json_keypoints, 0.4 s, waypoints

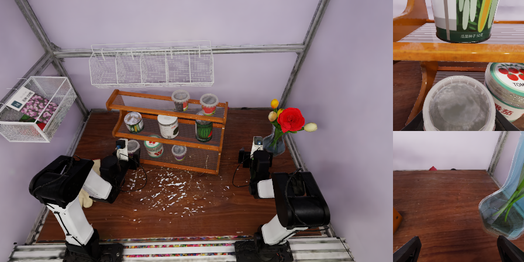R 383 -331 105, 93 -16 -34, -15 -99 7, 92. L 407 223 95, 96 -16 -22, -17 -99 0, 61. Camera -143 -65 871, 65 -1 -76, -2 -100 0
{"right": {"points": [272.4, -311.5, 146.0, 391.8, -275.9, 101.2, 375.0, -386.4, 108.6]}, "left": {"points": [291.9, 242.0, 121.8, 400.5, 182.4, 95.2, 414.1, 262.6, 95.4]}}

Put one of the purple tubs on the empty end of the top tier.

{"right": {"points": [272.4, -311.5, 146.1, 391.9, -275.9, 101.4, 375.0, -386.4, 108.8]}, "left": {"points": [239.7, 262.6, 145.7, 350.2, 206.8, 122.9, 361.9, 282.1, 122.8]}}
